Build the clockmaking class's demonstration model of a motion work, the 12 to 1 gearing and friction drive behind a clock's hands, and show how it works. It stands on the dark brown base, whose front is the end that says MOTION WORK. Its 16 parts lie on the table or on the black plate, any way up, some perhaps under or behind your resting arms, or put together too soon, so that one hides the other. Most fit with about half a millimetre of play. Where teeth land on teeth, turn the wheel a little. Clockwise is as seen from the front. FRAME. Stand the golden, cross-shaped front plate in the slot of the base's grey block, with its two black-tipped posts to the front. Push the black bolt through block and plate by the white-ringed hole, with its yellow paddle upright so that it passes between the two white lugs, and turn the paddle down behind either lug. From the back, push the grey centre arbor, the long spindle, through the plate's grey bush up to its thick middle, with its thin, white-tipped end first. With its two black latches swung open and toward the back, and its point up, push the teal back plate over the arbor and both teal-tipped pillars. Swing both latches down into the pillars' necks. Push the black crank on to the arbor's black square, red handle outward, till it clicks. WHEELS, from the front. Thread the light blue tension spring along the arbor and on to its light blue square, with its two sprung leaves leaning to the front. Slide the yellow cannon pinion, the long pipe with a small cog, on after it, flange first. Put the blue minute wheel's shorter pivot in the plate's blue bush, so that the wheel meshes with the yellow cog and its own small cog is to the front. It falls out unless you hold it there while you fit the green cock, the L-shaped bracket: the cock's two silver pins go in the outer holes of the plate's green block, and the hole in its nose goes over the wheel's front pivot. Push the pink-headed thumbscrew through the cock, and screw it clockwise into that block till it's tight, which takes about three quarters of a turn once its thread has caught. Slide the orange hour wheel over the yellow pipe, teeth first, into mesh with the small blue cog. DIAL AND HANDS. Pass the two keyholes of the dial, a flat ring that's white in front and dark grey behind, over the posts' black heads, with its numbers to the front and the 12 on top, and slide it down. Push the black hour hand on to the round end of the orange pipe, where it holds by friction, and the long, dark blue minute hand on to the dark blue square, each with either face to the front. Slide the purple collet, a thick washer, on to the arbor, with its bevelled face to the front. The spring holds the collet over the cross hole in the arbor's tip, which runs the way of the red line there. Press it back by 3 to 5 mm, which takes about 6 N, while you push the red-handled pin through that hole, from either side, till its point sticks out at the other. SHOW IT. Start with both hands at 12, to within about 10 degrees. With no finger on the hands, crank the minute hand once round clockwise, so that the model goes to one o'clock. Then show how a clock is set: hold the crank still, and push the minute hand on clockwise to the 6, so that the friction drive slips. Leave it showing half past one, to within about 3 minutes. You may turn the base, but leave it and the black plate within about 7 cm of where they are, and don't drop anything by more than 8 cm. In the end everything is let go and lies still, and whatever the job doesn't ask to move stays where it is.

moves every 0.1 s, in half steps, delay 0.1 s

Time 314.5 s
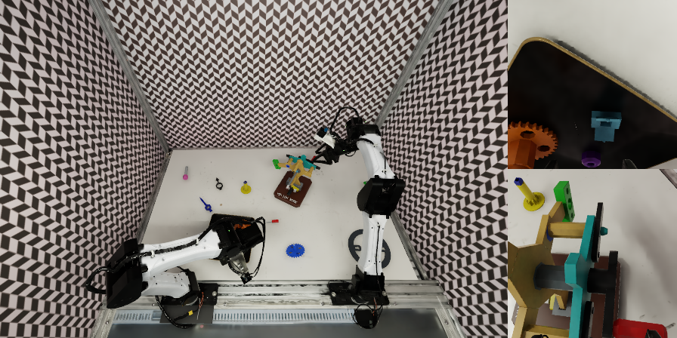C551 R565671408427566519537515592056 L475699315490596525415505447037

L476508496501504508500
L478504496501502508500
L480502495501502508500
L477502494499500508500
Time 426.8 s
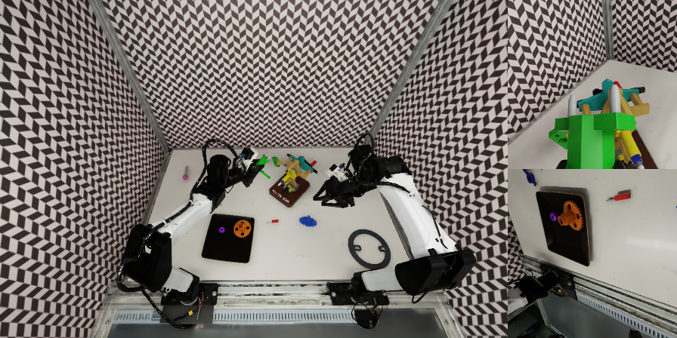C551 R553657338437578502577563491037 L500649379577516562561508421026

R513592457503472454500 L462508499488486503490
R514572471501480462500 L484516499490494503490
R520572475503478460500 L490514499492496501490
R524576474507478457500 L492508499494498500490
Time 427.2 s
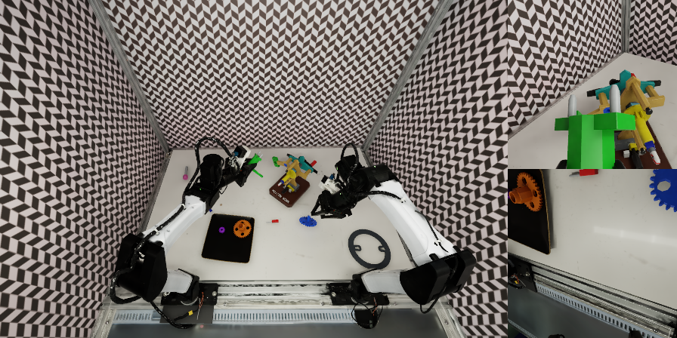C551 R554666332450587496587550501037 L496649379573520565565506424026

R526586464507472451500 L492506499
R530586464508470447500 L492504499
R536580473510470447500 L494500498
R541578479512470447500 L496496498
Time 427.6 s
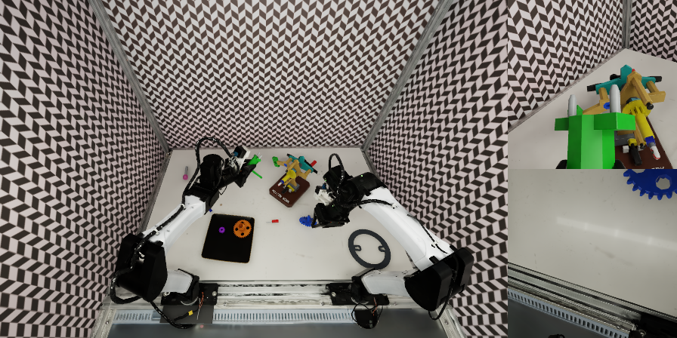C551 R555677325470595491594531517037 L495650379573522565566505425026

R543572481514470447500 L500494498
R545568483518468449500 L500494500
R545560487520468448500
R548556493523468450500
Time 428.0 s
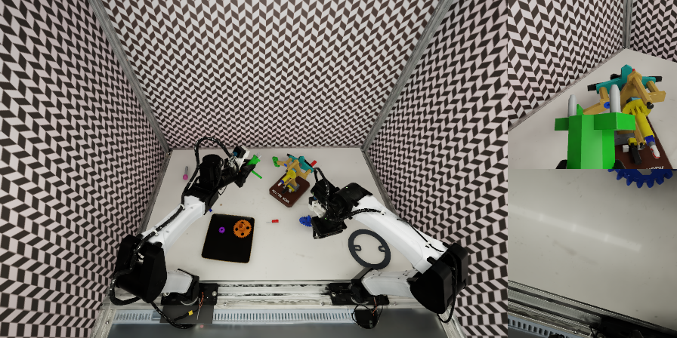C551 R559686321492599494593510535037 L495650378573521565566504425026

R546550501523468450500
R546548503525466452500
R543542509527464452500
R541538511529464454500
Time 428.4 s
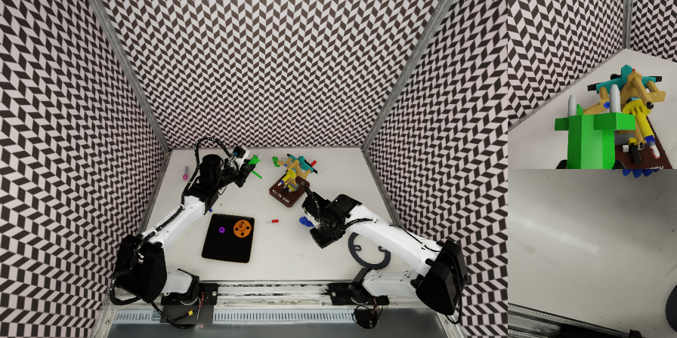C551 R563691319509600502586491549037 L495650378573521565566504425026

R537530517531464456500
R534526522531462458500
R528522526533462460500
R524518528533460460500
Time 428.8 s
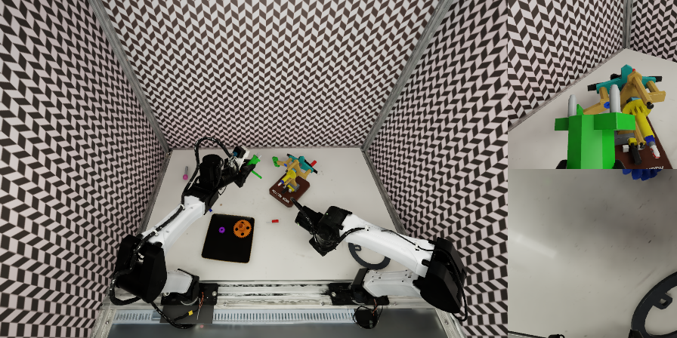C551 R566696320525595518570469564037 L495650378573521565566504425026

R516514531533460462500
R511512535535460461500
R503510538536458463500
R495510538535458461500
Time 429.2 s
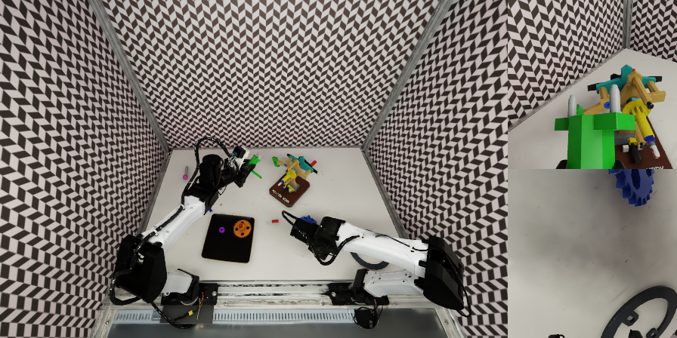C551 R565697322531589534553454571037 L495650378573521565566504425026

R479508544536456463500
R467506546536454465500
R453504547536454467500
R443502548536454469500
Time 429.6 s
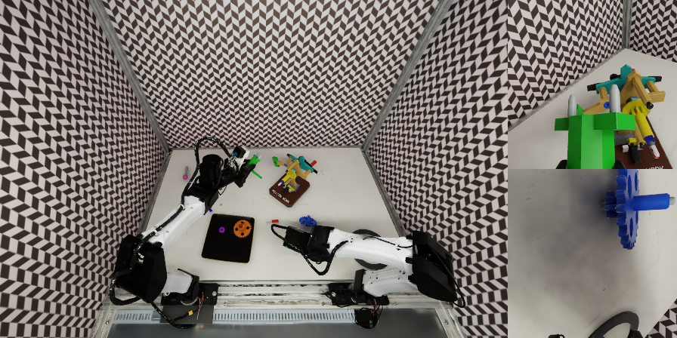C551 R560699327531580552530440574037 L495650378573521565566504425026

R459500537528466476500
R460498535529470478500
R462496531529472480500
R460500529527474480500
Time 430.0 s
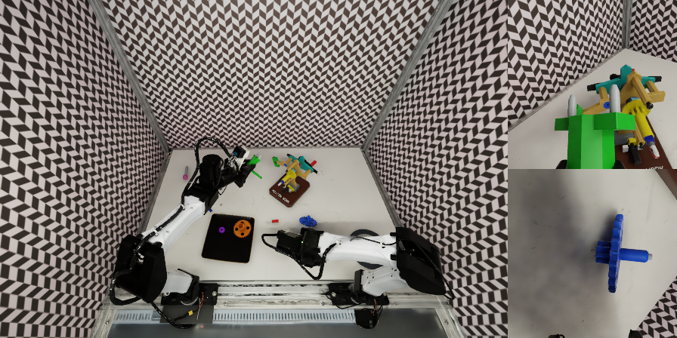C551 R551700332526571566510431571037 L495650378573521565566504425025

R468500524525478482500
R478500526523484484500
R486502525521488486500
R492506525519490487500
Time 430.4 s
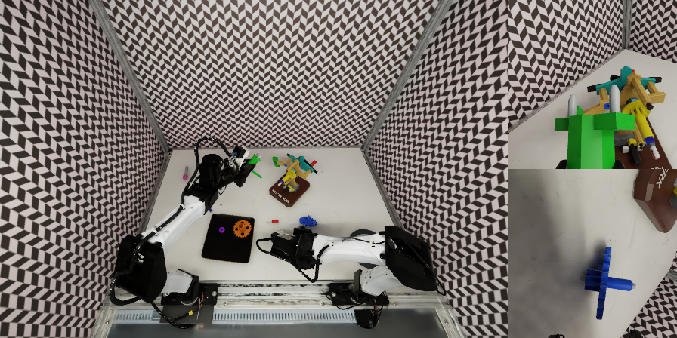C551 R546700334523566571501427568037 L495649378573521565566505425025

R498508522517492487500
R504510522515494485500
R506512522515494485500
R507514520515494485500
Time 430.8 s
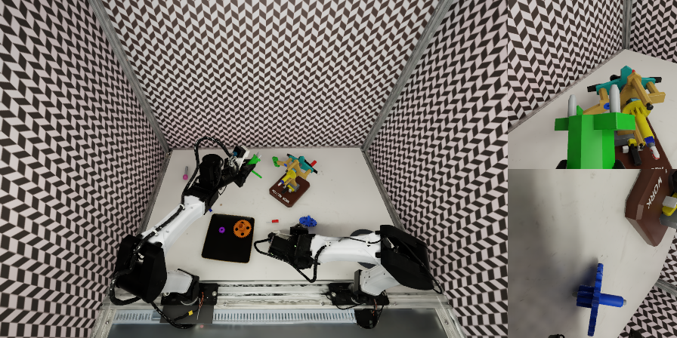C551 R543700336520564574496425566037 L495649378573521565566505425025

R511512515513498487500
R515508511513500487500
R517506509511502489500
R519506507511502489500
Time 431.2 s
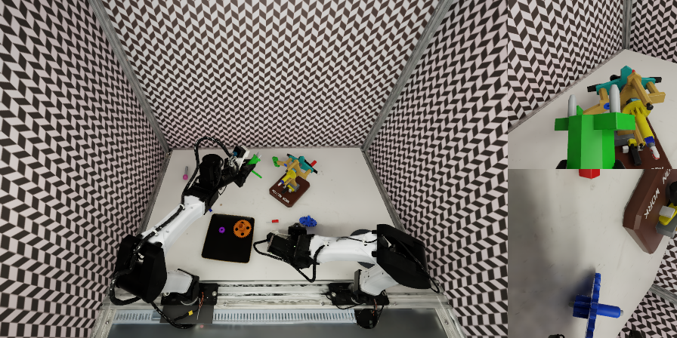C551 R542701337518563576493424564037 L495649378573521565566505425025

R521506507511504489500
R521506507511504489500
R516504505509504489500
R510500503508502493500
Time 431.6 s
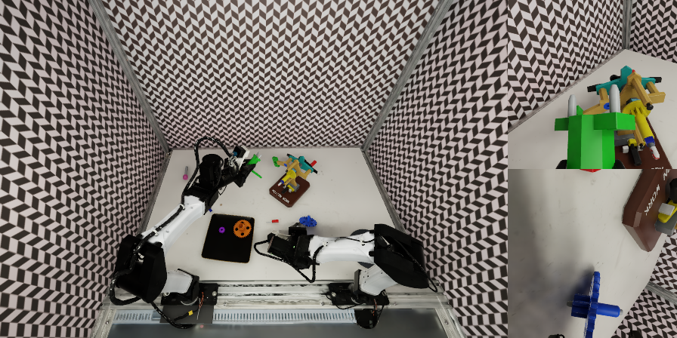C551 R543702338521560578490422562037 L495649378573521565566505425025

R506498504
R504498502
hold
hold
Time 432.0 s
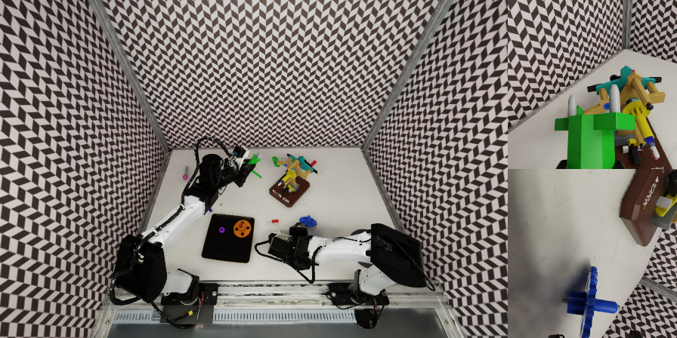C551 R544702338522557579489421560037 L495649378573521565566505425025

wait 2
R491504515503498512500
R486508531509496519500
R491514541512496523500
R489508541512494523500
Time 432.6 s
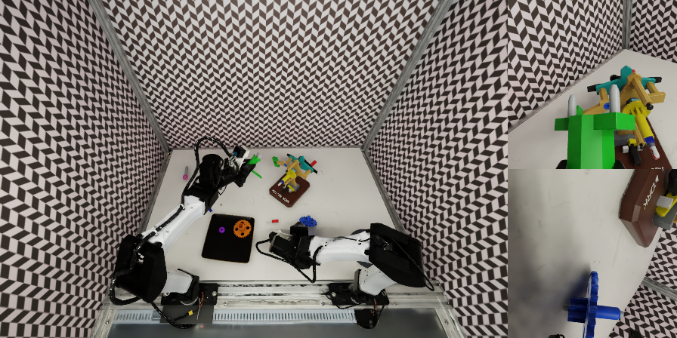C551 R546705341521556580493419558037 L495650378573521565566505425025

R482498531512492521500
R482494523509492517500
R485496517505494514500
R493500515503496510500
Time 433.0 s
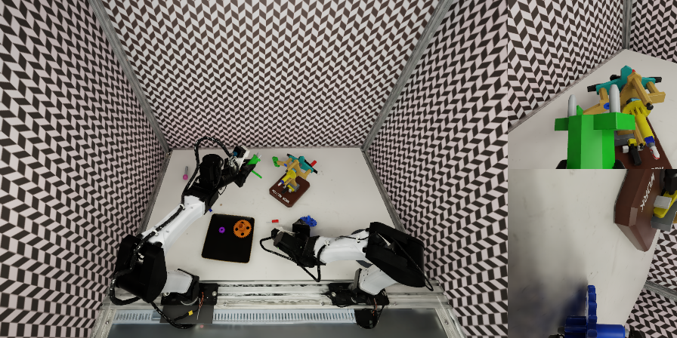C551 R547706345517553583498416554037 L495650378573521565566505425025

R497502512501496508500
R499506510500496506500
R499506508498496506500
R494506506498496506500
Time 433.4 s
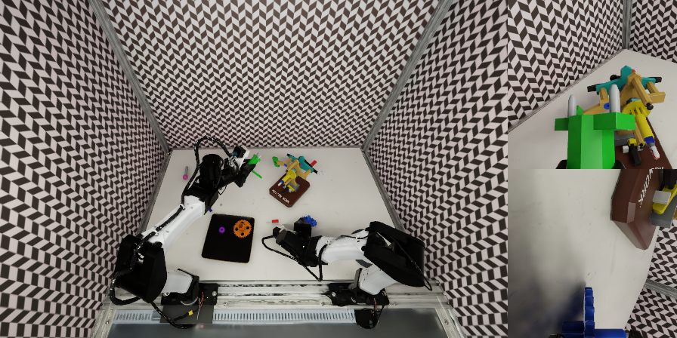C551 R548707346518552583499415553037 L495650378573521565566505425025

R490504505498494504500
R488504503496494504500
R488504503496494504500
R490504501496496504500
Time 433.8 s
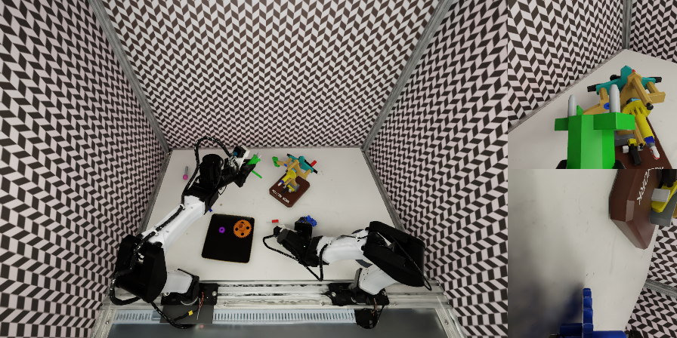C551 R549707347517552584500415552037 L495650378573521565566505425025

R490504501496494502500
R490504499496494502500
R492504499496496502500
R494502500
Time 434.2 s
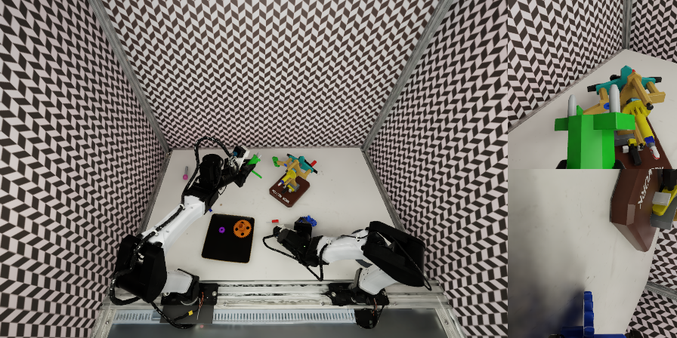C551 R548708347516553584500415553037 L495650378573521565566505425025

R496500500
hold
hold
hold
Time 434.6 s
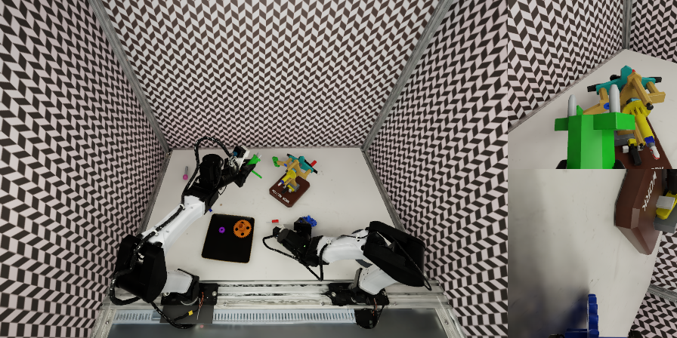C551 R548708347515554583500416554037 L495650378573521565566505425025

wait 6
R498498502502500500463
R498498502502500500463
R498498502500500500485
hold
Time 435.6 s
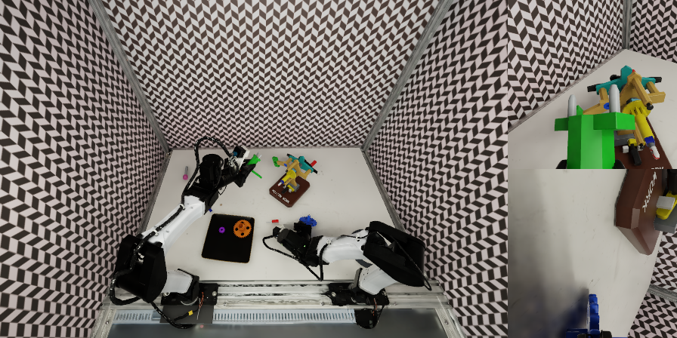C551 R548708347515554583500416554005 L495650378573521565566505425025

hold
hold
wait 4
R500476500 L500516504486502497490
R498452502 L499530510470504494490
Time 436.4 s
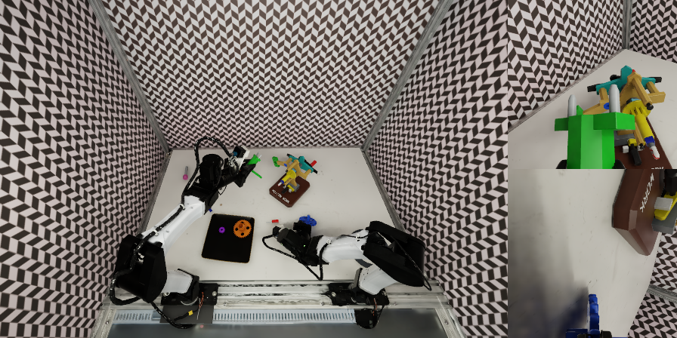C551 R547708347515554583500416554005 L495649379573521565566504425025

R516432497494494494496 L499542512459504493490
R535426491487488489496 L498550506451504491490
R547448485483488481496 L500548496455504493490
R556466476474478474496 L499548492453504491490
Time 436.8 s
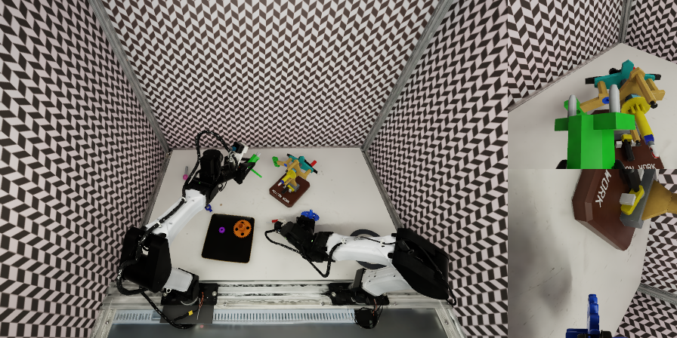C551 R551694348513554583500416554005 L495653382574528560565489425025

R562478470466470470496 L497550492449504490490
R550490472470474476496 L499540492457504491490
R515478489477478492496 L499540490459504493490
R480470505478484506496 L499536486461504493490
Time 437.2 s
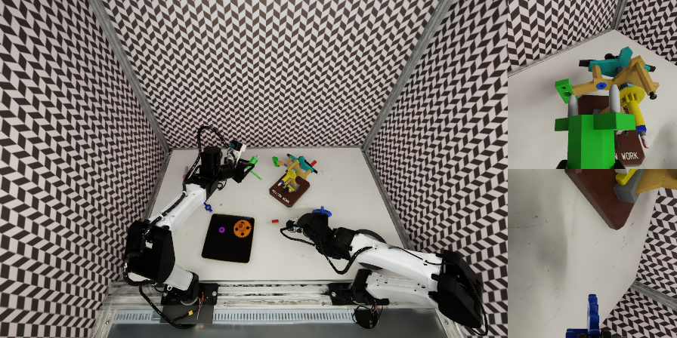C551 R559688346511561578489423562005 L494658382576535554564474428025

R463448521481488519496 L497534488459504493490
R467456520487492519496 L497530488466502494490
R465462518489494521496 L497532486465502492490
R463468519490496523496 L499534484463502493490
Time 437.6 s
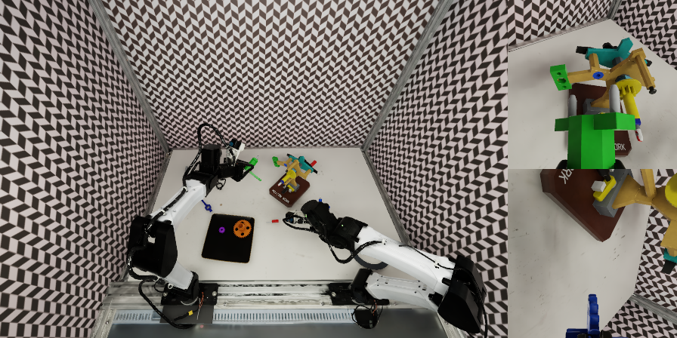C551 R555679350503565576494424565005 L494660383578539550563464431025

R458452531490498529496 L497534488459502491490
R462458525494500526496 L497528488466502494490
R460456527496502530496 L497528484465502492490
R460458527494502530496 L497528482463502493490
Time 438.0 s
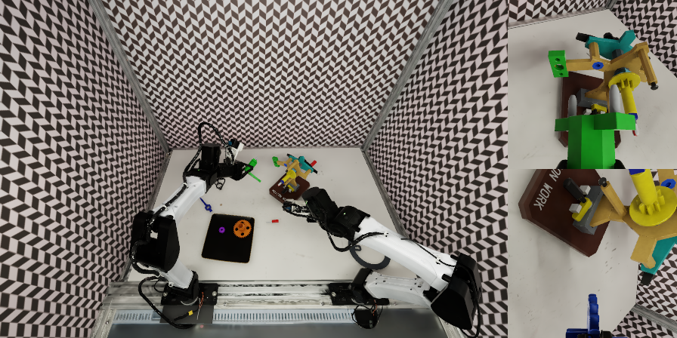C551 R550670355495566575503425566005 L493662383579542544561452437025

R457446537495504536496 L497530484459502491490
R462456529496504530496 L497526484465502492490
R460456529496504532496 L499526482465500492490
R460456531494504532496 L497526480463500491490
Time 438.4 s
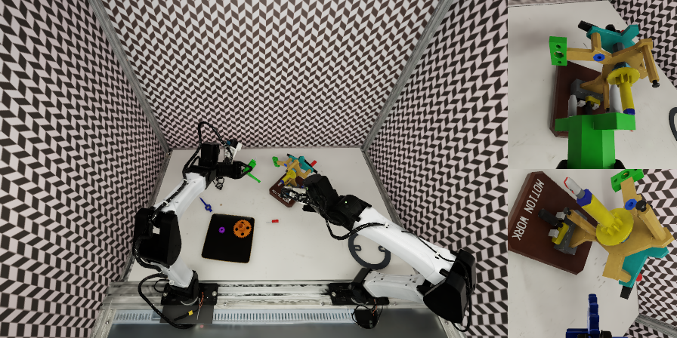C551 R545662361488565575515427566005 L492664383580545539559442445025

R457444543495506538496 L497526482459500491490
R464456533498504532496 L497524484465500492490
R464454531498502532496 L499520482474502494490
R460452535496502534496 L503516480482502497490
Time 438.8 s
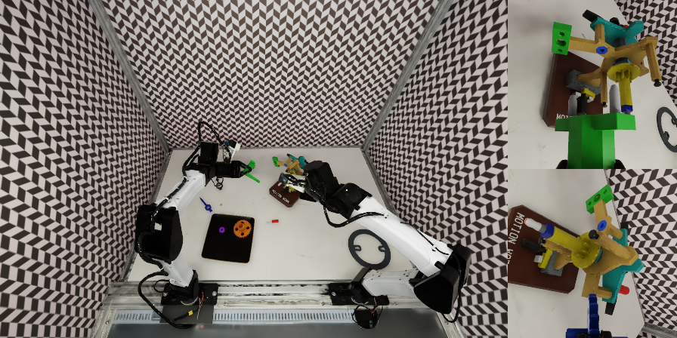C551 R542654367482563575527430565005 L492666383581546535558434453025

R455436547497504540496 L503512482486502497490
R462450537498502532496 L501512484488502499490
R464454533496502532496 L501512484488502499490
R464452535496500534496 L501510486490502499490
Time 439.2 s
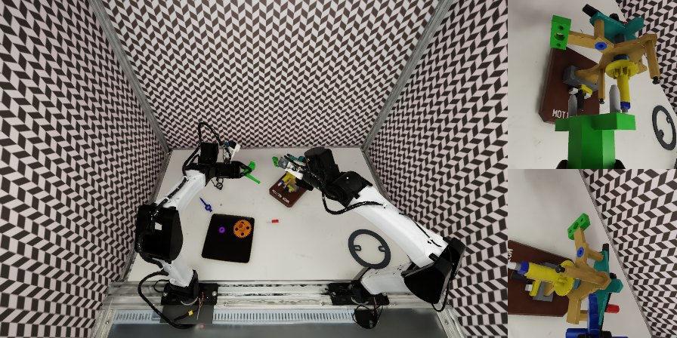C551 R538644373475559577539434564005 L492666381582547533557432455025

R461438547497502540496 L501508490492502499490
R468454534498500532496 L500506494
R466454534496500534496 L500504498
R463454539493498537496
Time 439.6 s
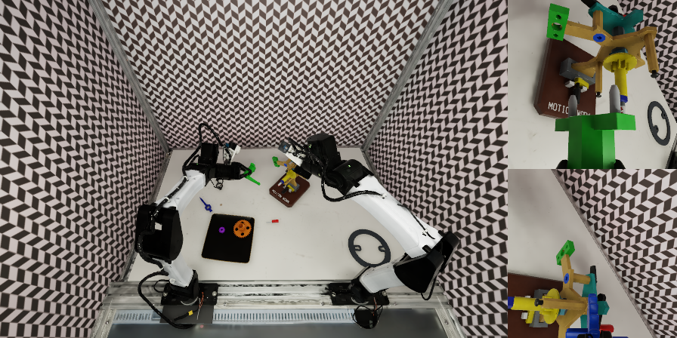C551 R535636379469555577549440563005 L492667380583547531556430456025

R461444551493500543496
R456450561489500547496
R453464566481498549496
R454480551481496541496
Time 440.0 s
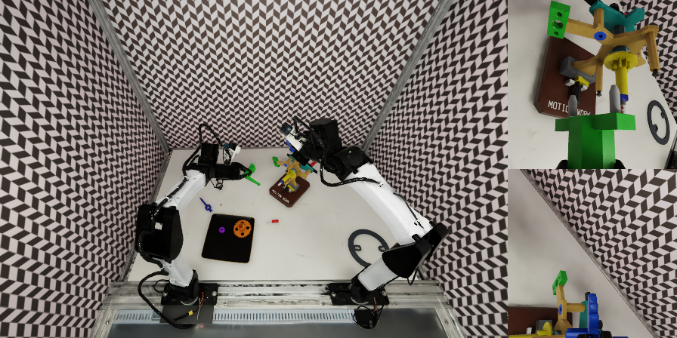C551 R532627388462550578560450562005 L492667380583547530556430457025

R453522543472494532496
R450558532466492524496
R450566532464494523496
R454584523463494515496
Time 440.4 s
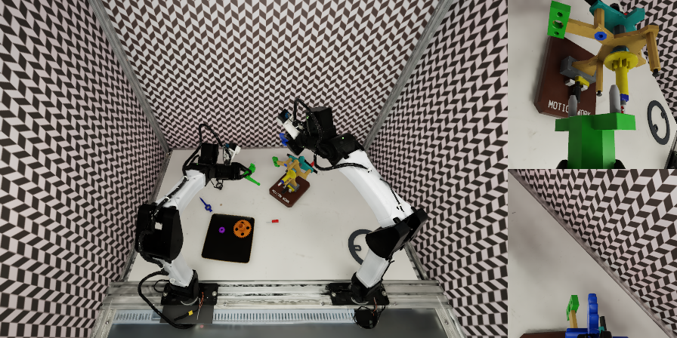C551 R527630397454554571566467567005 L492667380583547530556430457025

R459590513463496511496
R462592505464496507496
R468570500472496506496
R468572498474496504496
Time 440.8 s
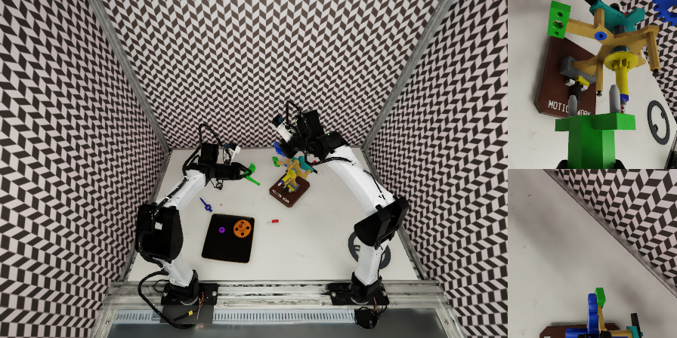C551 R523644399454565561566480572005 L492667380583547530556430457025

R468578496472496504496
R466590496468498502496
R470580496472498502496
R472584494470498500496
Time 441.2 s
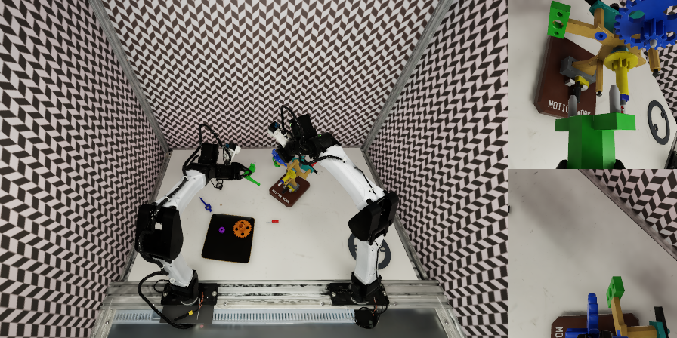C551 R522655400456573553567487573005 L492667380583547530556430457025

R473578488472496502496
R473574488472496502496
R473572488474496502496
R475562490478498502496
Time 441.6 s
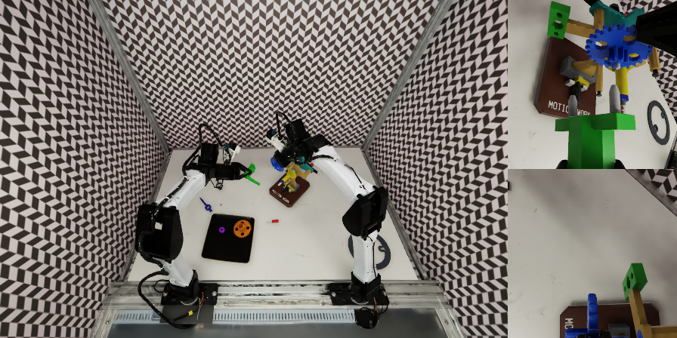C551 R521665399458579544566494574005 L492667380583547531556430457025

R486546495482498503496
R492530501486498505496
R496520504490498507496
R496520504492496507496
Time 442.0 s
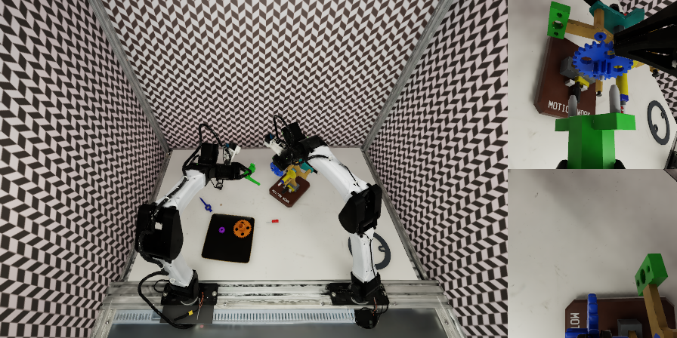C551 R521670399458582540566497575005 L492667380583547531556430457025

R503522508492498505496
R503524508490496505496
R500526506490496503496
R496526504492494503496
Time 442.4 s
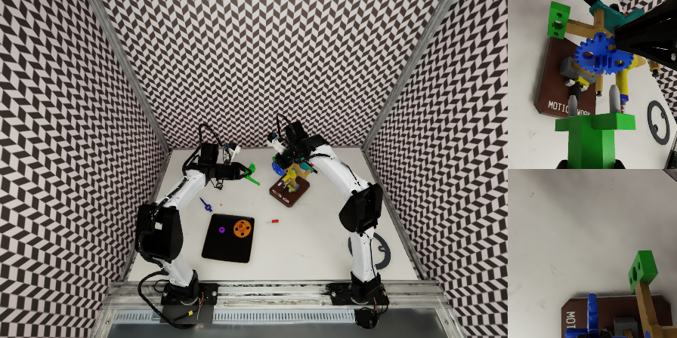C551 R523670400459582539567499574005 L492667380583547531556430457025

R492522501492494503496
R488518497494494504496
R486518497494494504496
R488518497494494504496
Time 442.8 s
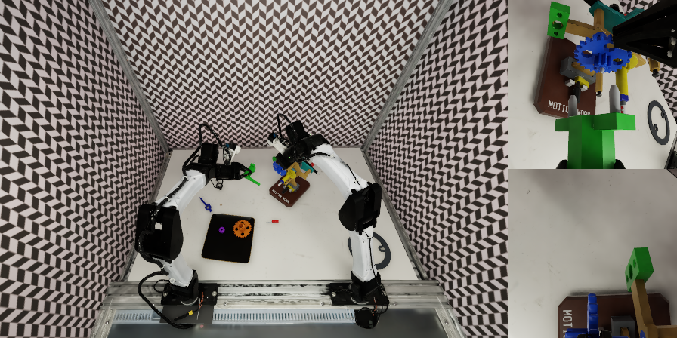C551 R524671401459583538567499574005 L492667380583547531556430457025

R488518499494496504496
R490518499496496504496
R492514501
R494508500
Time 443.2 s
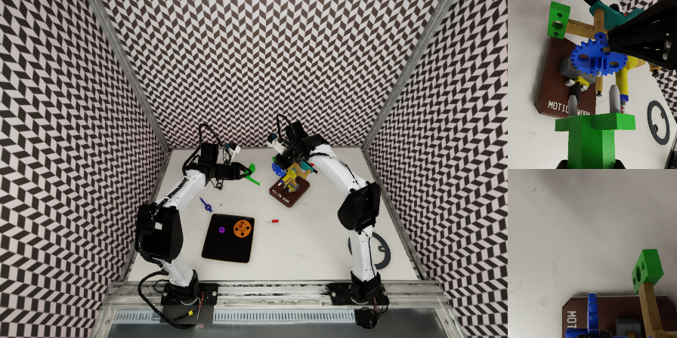C551 R523672400457583536566502575005 L492667380583547531556430457025

R498506502
R500506502
R500506500
hold
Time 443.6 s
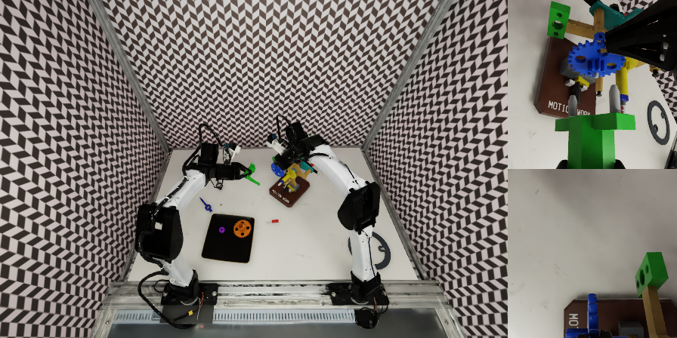C551 R522673400456582536565502576005 L492667380583547531556430457025

hold
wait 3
R506500500500500496496
R510500501502498494496
R512498501501498492496
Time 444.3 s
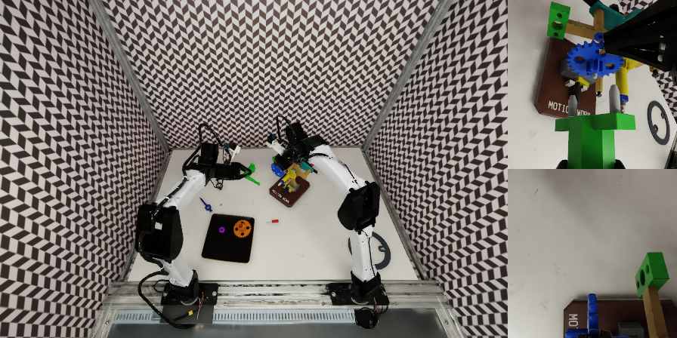C551 R522673400456582536565502576005 L492667380583547531556430457025

R514496503501500492496
R514496503502502494496
R512492503
R510490503
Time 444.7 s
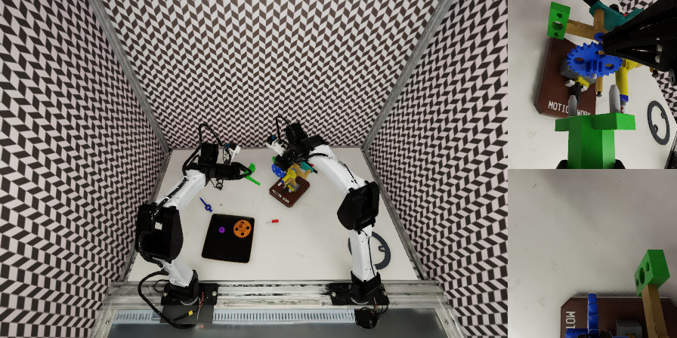C551 R523674400457583535564501577005 L492667380583547531556430457025

R508490503
R508490503
R508490503
R506490502
R504490502
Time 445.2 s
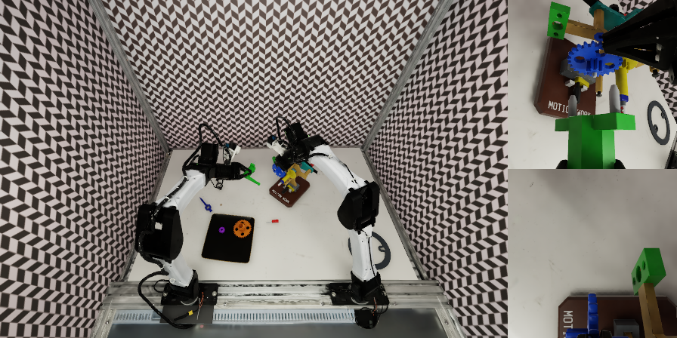C551 R523674401458584535565500576005 L492667380583547531556430457026

R502490500
R502490500
R500494500
R500496500
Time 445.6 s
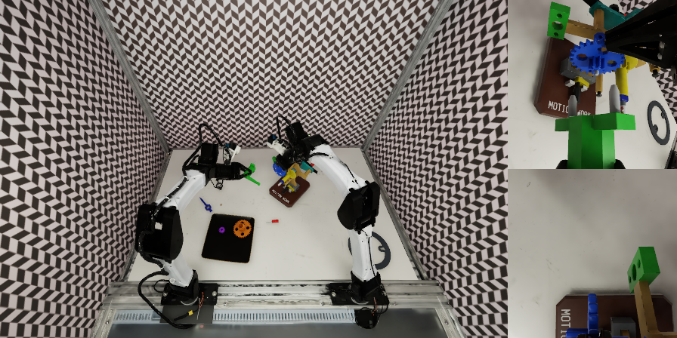C551 R524673401459584536565499576005 L492667380583547531556430457026

hold
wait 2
R504500500
R508500499
R508500499
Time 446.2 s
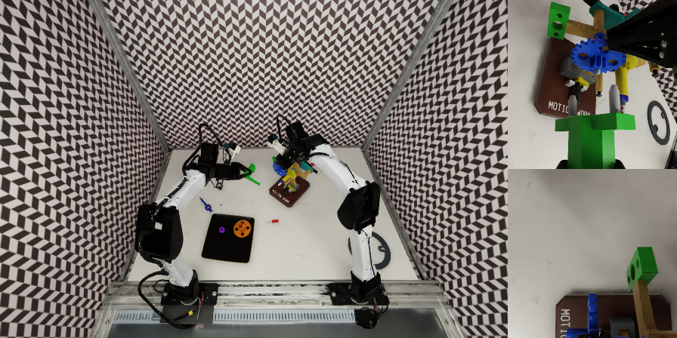C551 R524673401459584536565499576005 L492667380583547531556430457026

R504500498
R500500496
R498500494
R498500494
